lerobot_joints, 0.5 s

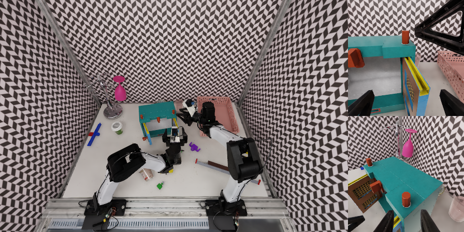R joints 13 100 64 21 -47 -11, 443 -78 228, 48 85 -19, 87 -49 0, 36. L joints -61 124 63 63 -63 2, 370 -47 153, 100 4 1, 4 -100 1, 89. Camera -119 -55 878, 64 1 -77, 0 -100 -1
{"right_j1.pos": 13.0, "right_j2.pos": 99.7, "right_j3.pos": 63.7, "right_j4.pos": 20.9, "right_j5.pos": -46.6, "right_j6.pos": -11.5, "right_grip.pos": 39, "left_j1.pos": -60.8, "left_j2.pos": 123.9, "left_j3.pos": 62.6, "left_j4.pos": 63.4, "left_j5.pos": -63.0, "left_j6.pos": 1.8, "left_grip.pos": 95}

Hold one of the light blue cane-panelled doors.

{"right_j1.pos": 13.0, "right_j2.pos": 99.7, "right_j3.pos": 63.7, "right_j4.pos": 20.9, "right_j5.pos": -46.5, "right_j6.pos": -11.5, "right_grip.pos": 38, "left_j1.pos": -58.2, "left_j2.pos": 124.5, "left_j3.pos": 64.7, "left_j4.pos": 60.9, "left_j5.pos": -59.7, "left_j6.pos": 1.6, "left_grip.pos": 94}
